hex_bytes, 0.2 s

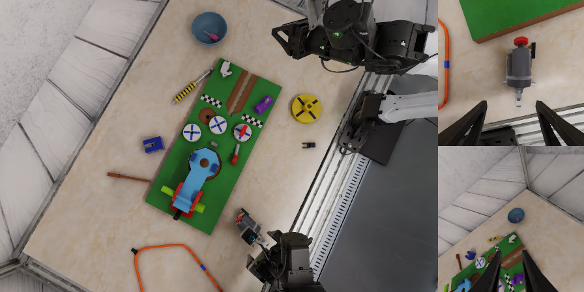R 147 573 347, -64 55 55, 77 40 49, 33. L 119 768 -182, -29 94 20, 69 5 72, 75. Camera 845, 0 99 13, 100 0 0

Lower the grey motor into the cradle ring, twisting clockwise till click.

89185E8077F6842816A6D7C080584480A7FF81D2F1
